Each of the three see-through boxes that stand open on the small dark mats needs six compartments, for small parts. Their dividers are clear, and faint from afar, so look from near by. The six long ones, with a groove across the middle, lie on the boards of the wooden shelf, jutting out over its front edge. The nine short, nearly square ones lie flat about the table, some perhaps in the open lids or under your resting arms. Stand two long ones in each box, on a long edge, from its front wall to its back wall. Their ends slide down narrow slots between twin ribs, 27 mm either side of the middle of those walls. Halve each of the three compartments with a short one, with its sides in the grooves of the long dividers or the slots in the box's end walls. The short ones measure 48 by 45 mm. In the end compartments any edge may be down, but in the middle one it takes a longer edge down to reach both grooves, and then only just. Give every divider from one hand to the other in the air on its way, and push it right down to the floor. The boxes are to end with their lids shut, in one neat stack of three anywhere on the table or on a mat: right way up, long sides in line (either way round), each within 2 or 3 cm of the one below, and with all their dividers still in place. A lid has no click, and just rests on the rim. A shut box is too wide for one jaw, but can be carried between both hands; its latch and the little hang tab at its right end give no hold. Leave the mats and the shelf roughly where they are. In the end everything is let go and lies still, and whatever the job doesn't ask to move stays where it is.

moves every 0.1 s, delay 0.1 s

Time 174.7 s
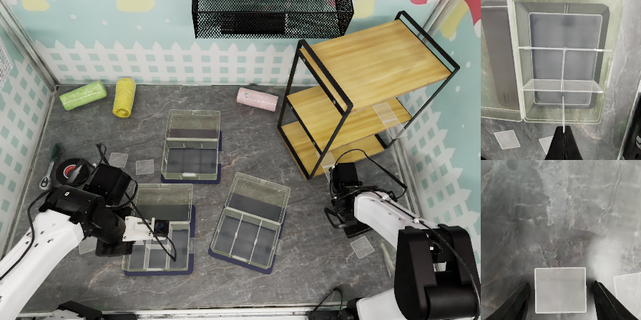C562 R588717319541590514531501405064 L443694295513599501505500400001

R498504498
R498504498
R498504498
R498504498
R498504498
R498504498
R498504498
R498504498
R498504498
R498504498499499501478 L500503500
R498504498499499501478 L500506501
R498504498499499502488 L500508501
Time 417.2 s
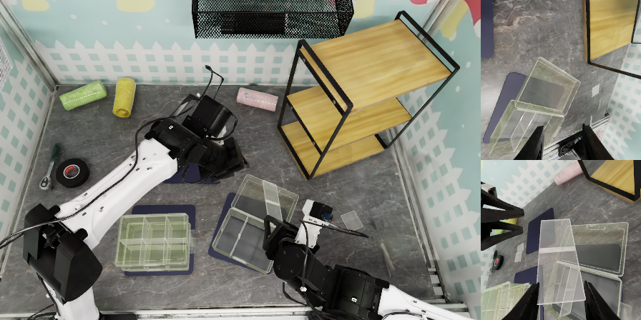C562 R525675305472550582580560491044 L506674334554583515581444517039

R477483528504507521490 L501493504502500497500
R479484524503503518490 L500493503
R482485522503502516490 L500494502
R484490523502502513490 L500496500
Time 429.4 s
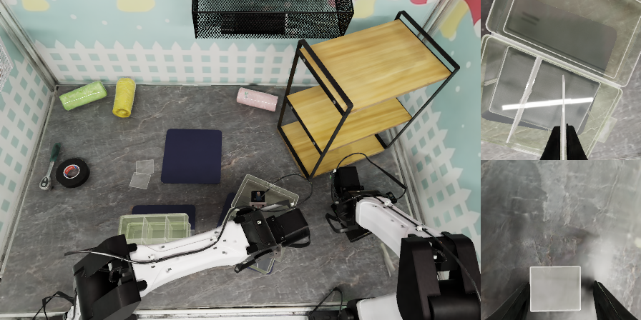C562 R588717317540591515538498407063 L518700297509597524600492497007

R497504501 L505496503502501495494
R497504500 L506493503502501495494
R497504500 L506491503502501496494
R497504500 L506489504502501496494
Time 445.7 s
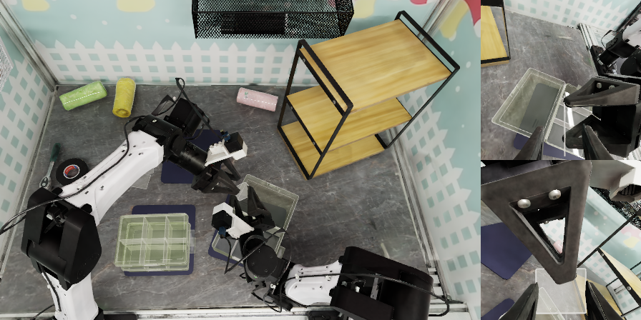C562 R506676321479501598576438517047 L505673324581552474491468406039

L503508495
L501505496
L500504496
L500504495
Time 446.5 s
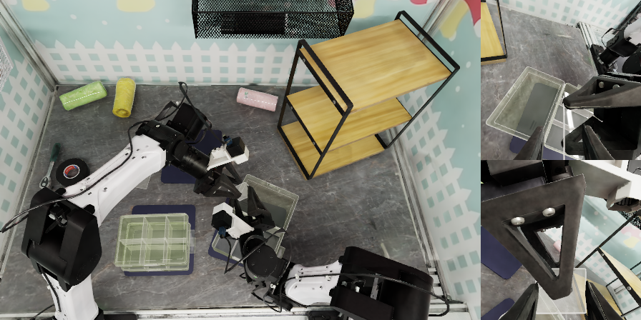C562 R506677321479501598576438517047 L506675323581552474491467406039

hold
hold
L500499500500500499461
L500499500500500499461
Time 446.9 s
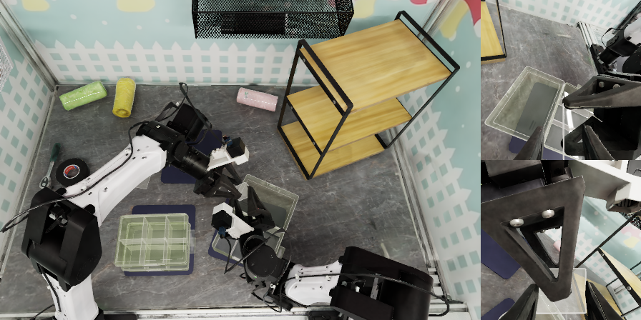C562 R506677321479501598576437517047 L506676322581552474491467406028

L500498500500500499483
L500498499
hold
hold
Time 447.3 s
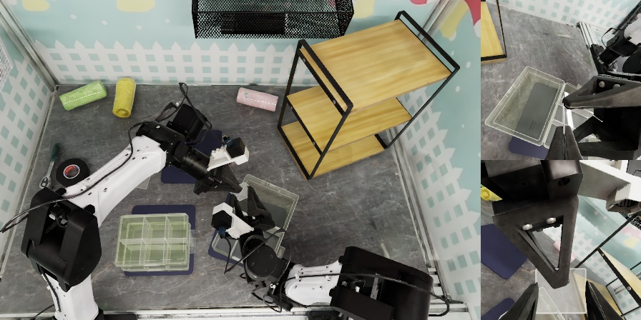C562 R506677321479501598576437517047 L506676322581552474491467406001

hold
hold
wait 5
R500500500500500500518
R500500500500500500518
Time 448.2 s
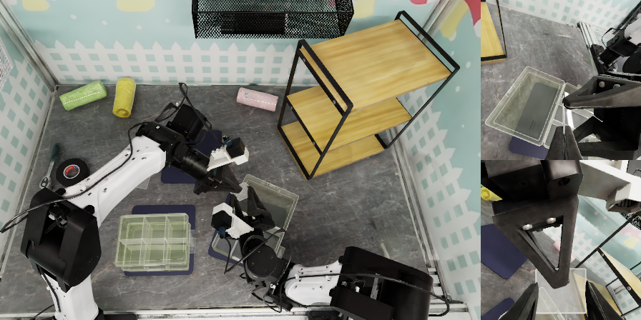C562 R506677321479501598576437517050 L506675322581552474491467406001

R501500500500500500511 L500501500
L499506501
R502500494 L499508502500499503500
R503500487 L499508502500499503500
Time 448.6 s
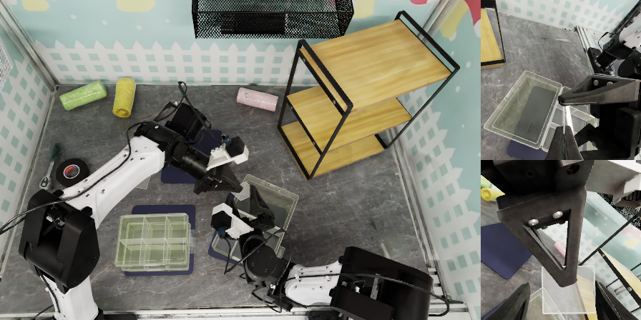C562 R506677321478501598576437517064 L506674322583550473490467406001

R511495476498499501500 L499508502500499503500
R518487467496497502500 L499507504
R520483468496497504500 L500505505
R526478478493497506500 L500505505
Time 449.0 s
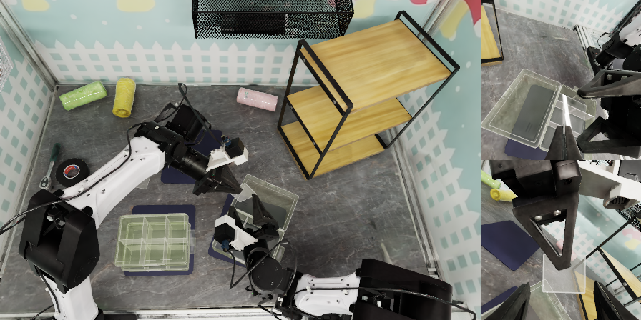C562 R508674313474502597575438521064 L506674321582550473490466407001

R529482487489496504500 L500505504
R531483490487494502500 L500505504
R528485489484491501500 L501506498504503505500
R524488491481490498500 L503506492507506508500
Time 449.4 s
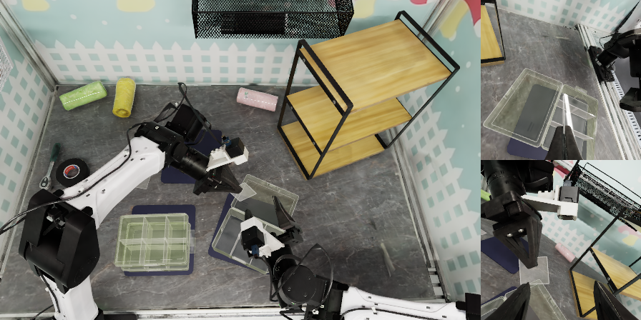C562 R518661308470504595581448528064 L506675322582551474491467406001

R517492492482490497500 L504505489507507508500
R518490491480490498500 L508511483510509511500
R518491489477490498500 L511517479511511514500
R515492490480492499500 L509515482510509512500
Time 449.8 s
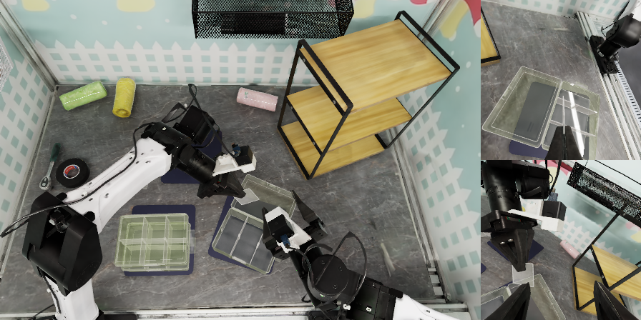C562 R525652307462516591579455541064 L508676318576559473486474404001

R516487488479491501500 L511514482511510513500
R518487486478490502500 L510517482512510515500
R516486488482492503500 L507514487511508513500
R515481485481491505500 L509517484511509514500
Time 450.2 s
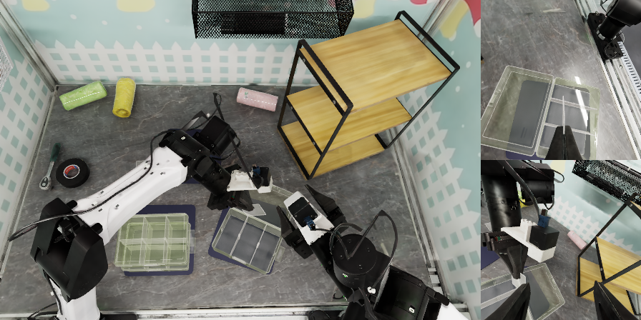C562 R532645306457531585578464552064 L513679311565571473478483404001

R515481482479489505500 L509521483512509515500
R513483485482490504500 L507519488510507513500
R511479482482489506500 L508520486511508514500
R506485479481486505500 L508520487510508514500
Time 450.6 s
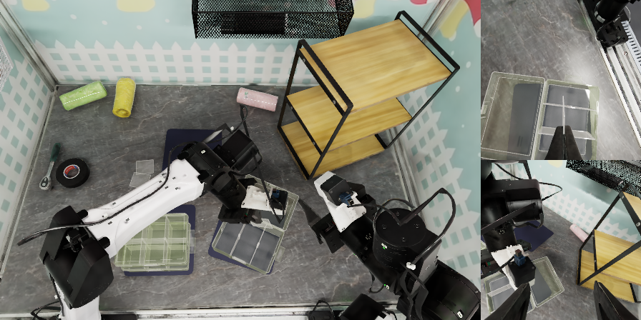C562 R539635305452542577577478560064 L519682304553581476469492405001

R508484481482487504500 L507519488510508514500
R500489481488488504500 L506521489508506512500
R493498480492488502500 L503522491506505510500
R491503483495490501500 L502522494504503508500
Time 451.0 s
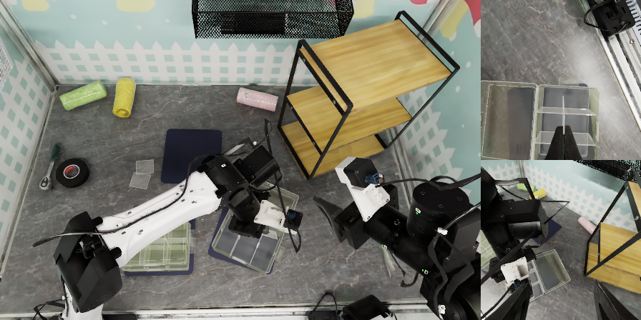C562 R543631303447551568574489566064 L522685299543588481463498407001

R495500489498494501500 L502521495503502507500
R497496493501496501500 L501520496502502506500
R498494494502497502500 L501520497501501505500
R499494496 L501520495501501505500
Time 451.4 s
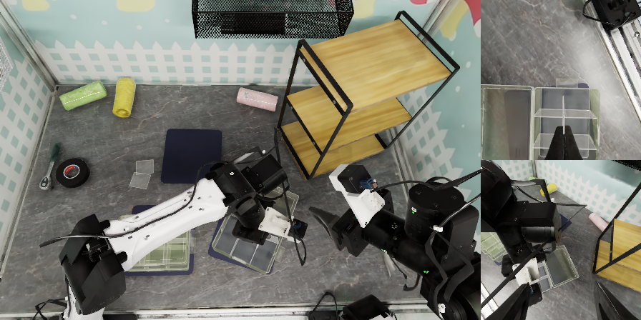C562 R541633301444553564571491570064 L523687298540590483461500408001

R500494497 L501521495501501505500
R500496499 L501521494500501506500
R501498500 L500519496500501505500
L499517498499500505500
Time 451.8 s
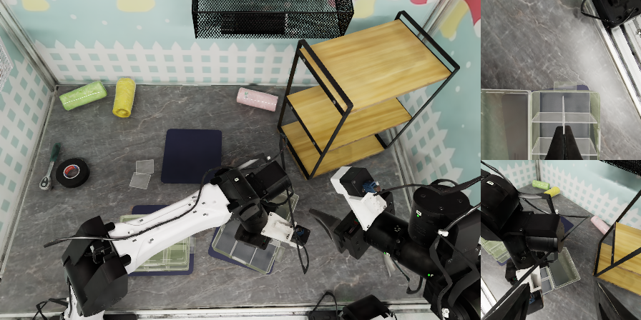C562 R541631300442551564570491571064 L524689296538591484459501409001

L498514500499500504500
L498513500499500504500
L498512500499500503500
L498512500499500503500
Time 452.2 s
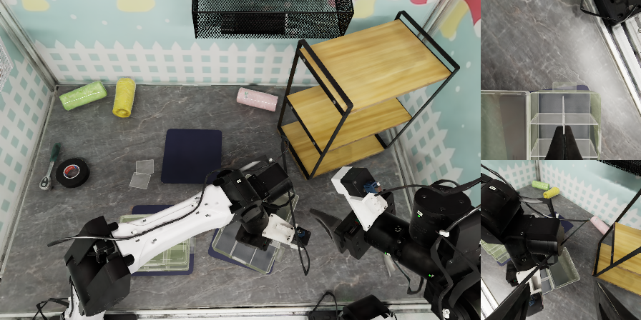C562 R541631300442551564570491571064 L525691296537591484459501409001

L498510499
L498507499
L498504499
L499502499
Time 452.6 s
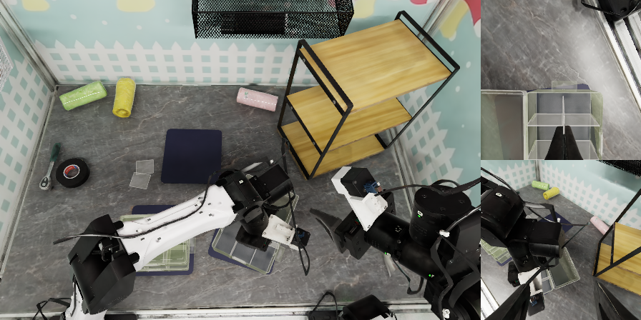C562 R541631300443551564570491571064 L524693296535592484459500409001

hold
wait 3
L501501499501502499500
L502502499502504498500
L502502500502503498500
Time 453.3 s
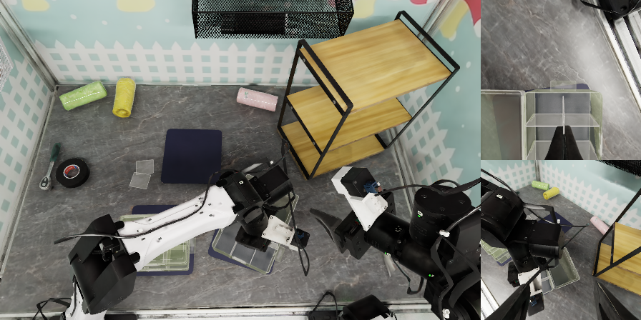C562 R541631300443551564570491571064 L524694296535592483459499409001

L502499500502503498500
L502497501502502498500
L502496501
L501497501
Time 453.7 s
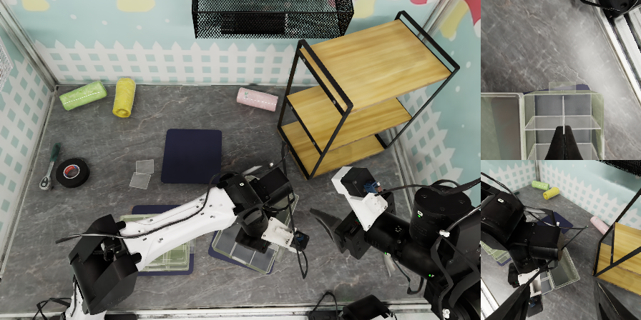C562 R541631300443551564570491571064 L524695296535592484457500410001

L501497501
L501497501
L500497500
L500497500
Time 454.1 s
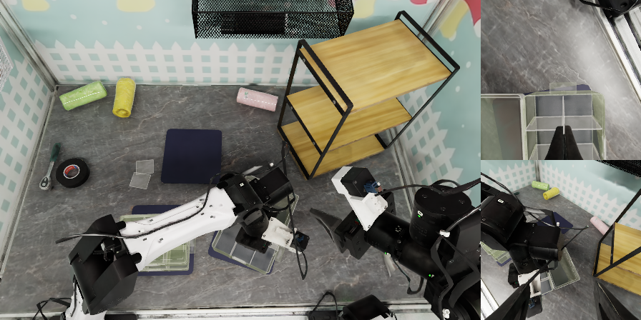C562 R541631300442551564570491571064 L524695296536592484456501410001

L500497500
L500497500
L500497500
L500497500
L500500500
L500503500499500501500
L500505500
L500507500
L499509500498500502500
L499509500
L499509499498500502500
L499509499498500502500
L499509499498500502500
L499509499498500502500
L499509499498500502500
L499509499498500502500
L499508499
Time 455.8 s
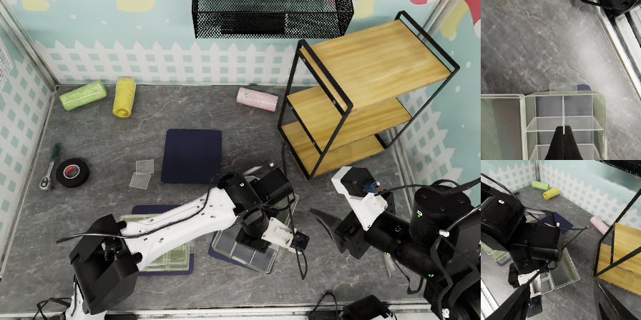C562 R541631300443551564570491571064 L525696296535592484456501410001

L500505499
hold
hold
hold
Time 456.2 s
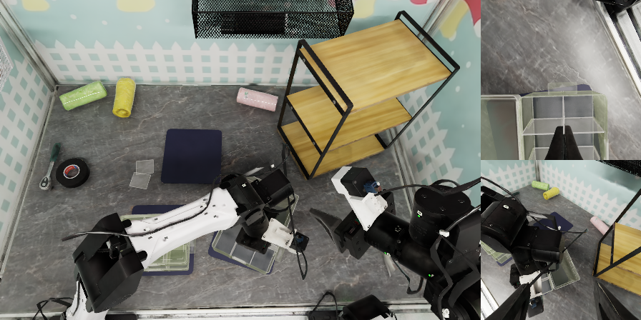C562 R541631300443551564570491571064 L524697296534592483456500410001

hold
L498500501
L496500502
L496500501
L497500501
L499501501501500500500
L500503501502499501500
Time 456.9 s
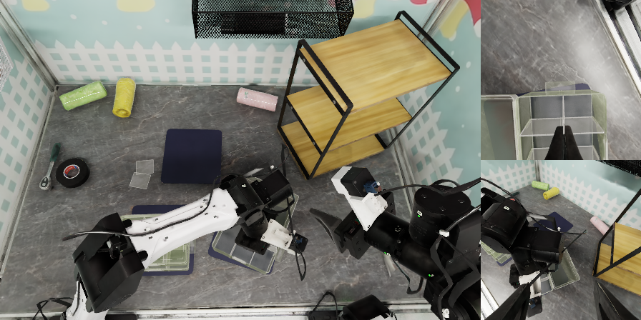C562 R541631300443551564570491571064 L524698296533593482455499411001

L502504500504499505500
L504504500506499509500
L505503501507499512500
L504499502506498509500
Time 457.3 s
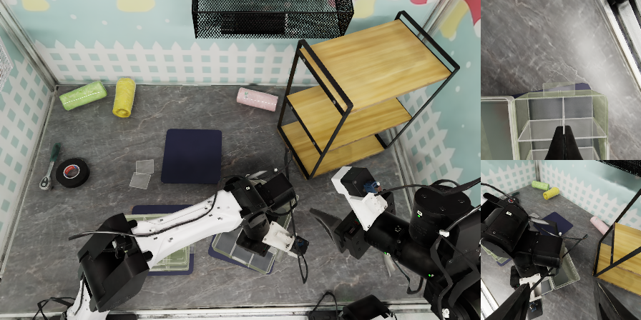C562 R541631300443551564570491571064 L524700295529594484454499411001

L500496503505498505500
L498495504503497502500
L499495504503498502500
L499495504503498501500
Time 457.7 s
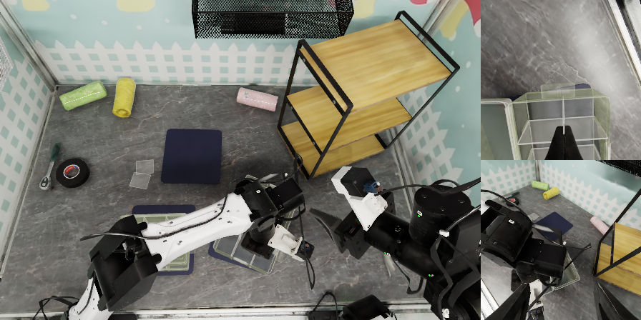C562 R541631300443551564570491571064 L525701295524596486454498411001

L499495504503498501500
L500495504
L500495504
L500495503
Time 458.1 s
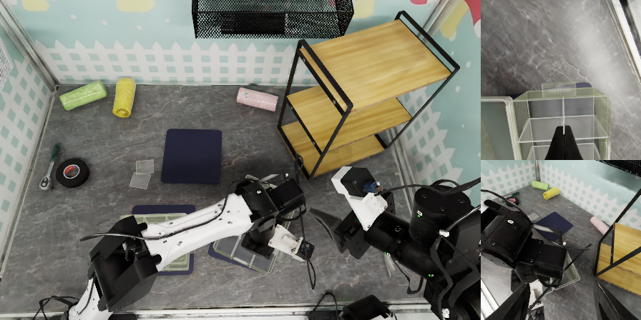C562 R541631300443551564570491571064 L525700295523597488455500411001

L500497501
L499498500
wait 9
L500500500500498499500
L501502500500495499500
L501502500500496499500
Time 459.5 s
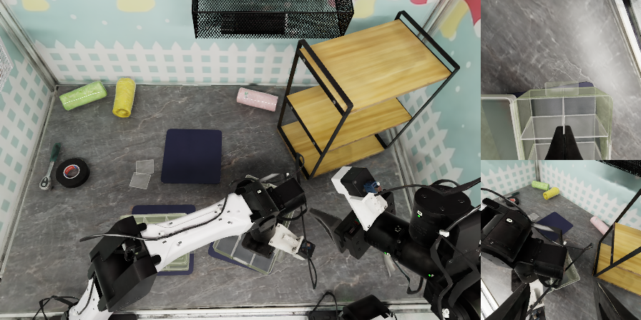C562 R541631300443551564570491571064 L525700296523597489456500410001

L501502500500497499500
L501502500
L501502500
hold
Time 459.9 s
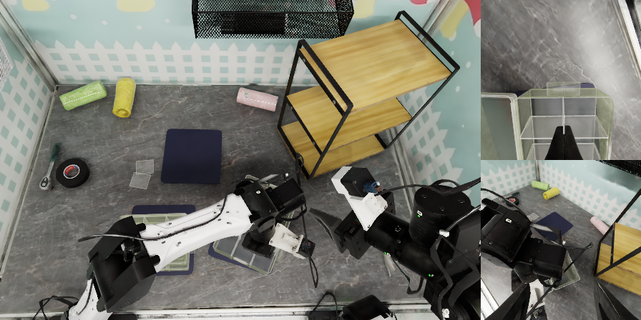C562 R541631300443551564570491571064 L525700296523597490459500409001

hold
hold
hold
hold
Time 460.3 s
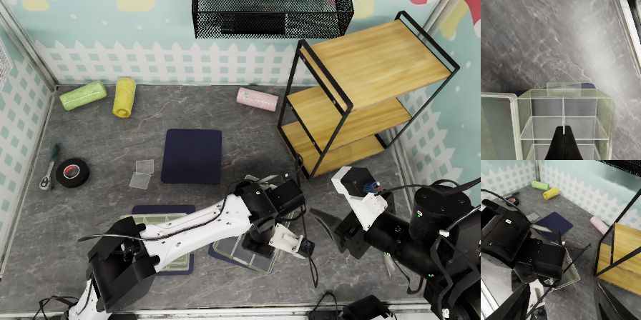C562 R541631300443551564570491571064 L525701296524597490459501409001

hold
L500503500499500500500
L500506500499500501500
L500508499
L500508499
L500509499499500502500
L500508499
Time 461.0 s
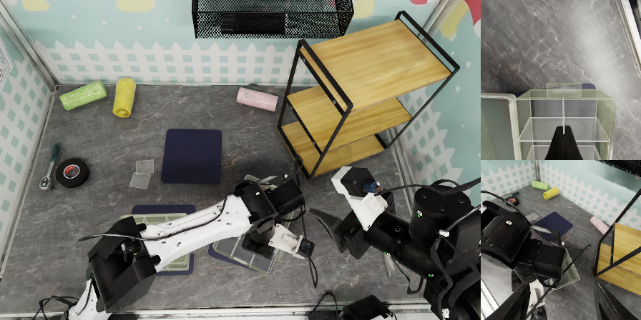C562 R541631300443551564570491571064 L525701296524597490459501409001

L500507499
L500507500
L499507500
L499507500
L499507500
L500507500
L500507500
L500506500
L500504500
hold
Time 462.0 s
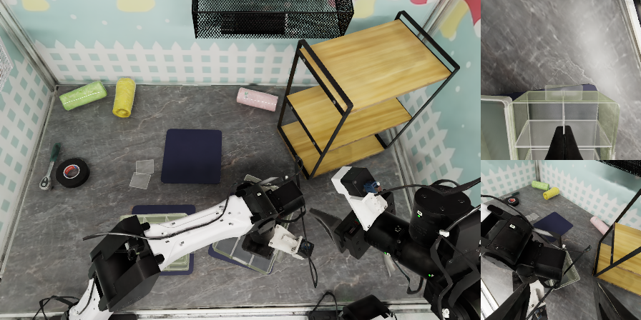C562 R541631300443551564570491571064 L525703296522597489460499409001

hold
L501498500
hold
hold
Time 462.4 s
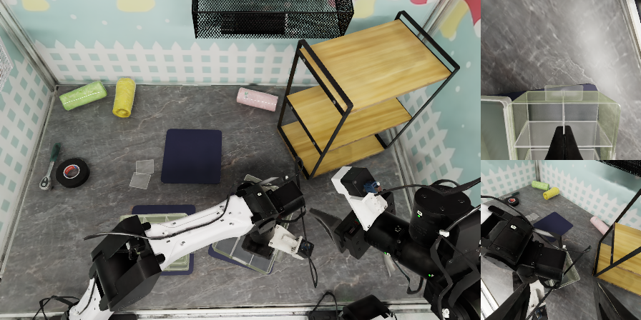C562 R541631300443551564570491571064 L525703296522597489460499409001

hold
L500504500
L500508501
L500511501500501499500
L499513500
L499516500
L500513499
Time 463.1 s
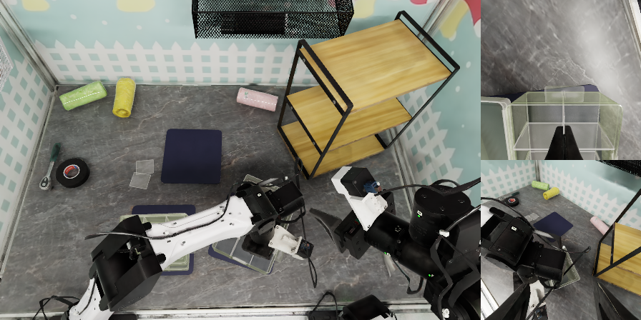C562 R541631300443551564570491571064 L525705296522597490460499409001

L500513499
L500513499
L499512499
L500510499
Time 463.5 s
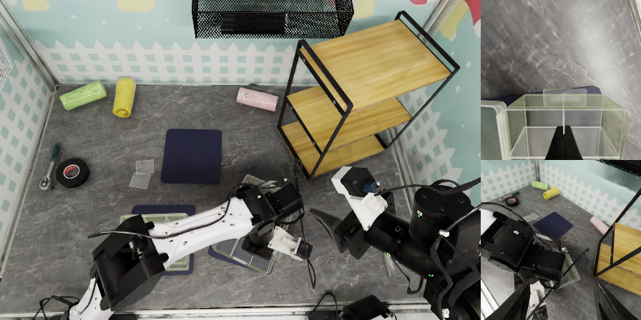C562 R541631300443551564570491571064 L525707296522597490460499409001

L500508499
L499507499
L499507499
L499506499
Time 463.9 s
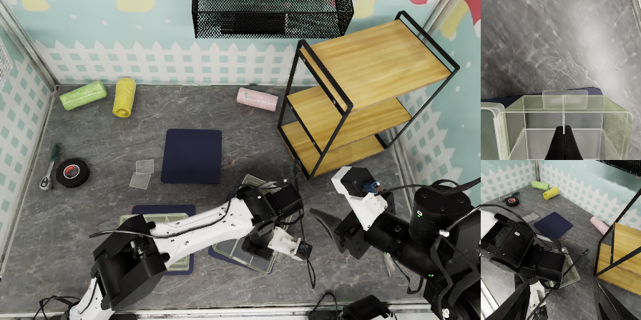C562 R541631300443551564570491571064 L525708296522597490460499409001

L499505499
L500503499
hold
hold
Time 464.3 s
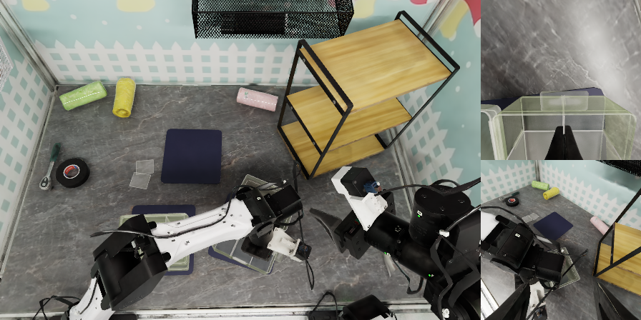C562 R541631300443551564570491571064 L525709296522597490459500409001

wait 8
L500501500500500500540
L500500500500500500540
L500499500500500500540
L501496500500500500525
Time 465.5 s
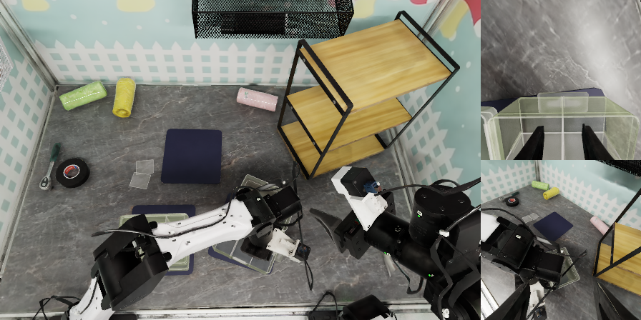C562 R541631300443551564570491571064 L525710296522597490458500409043

L501485500500500500517
L500475500500500500505
L496460506500495499500
L493447513501491498500
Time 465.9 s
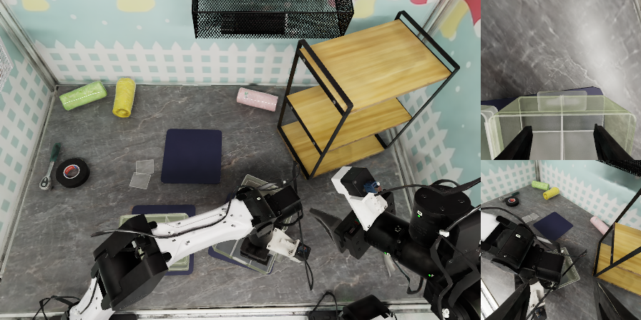C562 R541631300443551564570491571064 L525708296522597489458499409063

L485451523501483496500
L478456531502477495500
L474463535503473494500
L473471535503471494500
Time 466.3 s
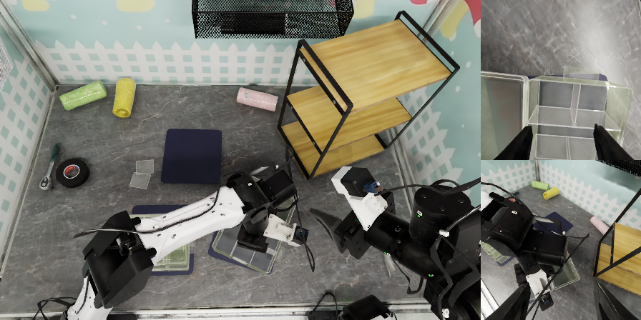C562 R541631300443551564570491571064 L521700302525597492471500404063

L476475536504471494500
L478475538505471493500
L480473540506471493500
L479471541507470492500
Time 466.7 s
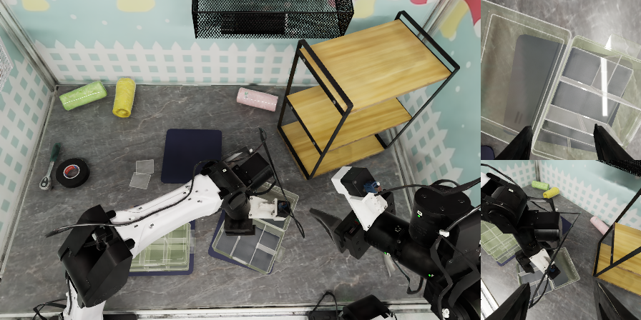C562 R541631300443551564570491571064 L512699312528596499498500400063

L479471542507470492500
L478472541507470493500
L478472542507470493500
L477472541507470493500
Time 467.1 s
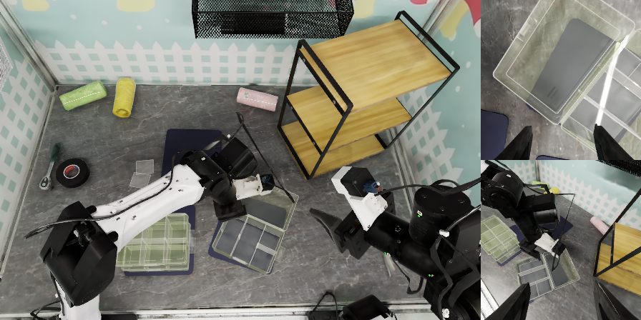C562 R541631300443551564570491571064 L504697322530595509525502403063

L476472541507470493500
L475471541507469493500
L469474537507470493500
L463477532507471494500
